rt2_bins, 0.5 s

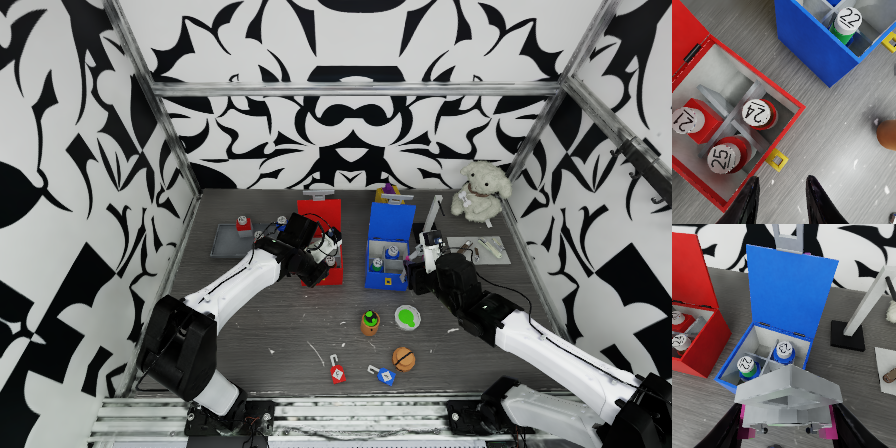R 316 -147 194, 84 23 -49, 26 -96 0, 57. L 328 103 131, 35 -38 -86, -76 -65 -2, 32. Camera -128 72 892, 63 -1 -78, -1 -100 1

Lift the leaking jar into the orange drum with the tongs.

0 167 87 115 129 128 104 99 128 128 128 128 128 128 165
